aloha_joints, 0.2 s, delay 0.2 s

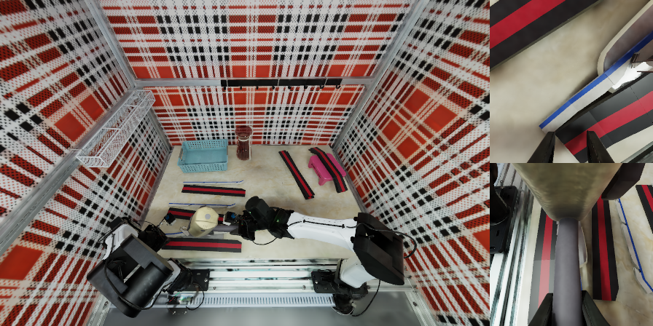R joints 60 97 56 -2 -22 -20, 169 112 107, 1 77 -64, 100 -2 -1, 24. L joints 55 76 35 -49 20 93, 149 420 32, 27 -19 -94, -61 -79 -1, 30. Camera -43 58 798, 64 1 -77, 1 -100 0
[0.967, 1.321, 0.602, -0.858, 0.344, 1.627, 0.34, 1.049, 1.701, 0.970, -0.037, -0.383, -0.346, 0.27]

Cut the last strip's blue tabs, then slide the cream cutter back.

[0.934, 1.398, 0.633, -0.868, 0.430, 1.773, 0.35, 1.050, 1.694, 0.971, -0.034, -0.382, -0.350, 0.00]
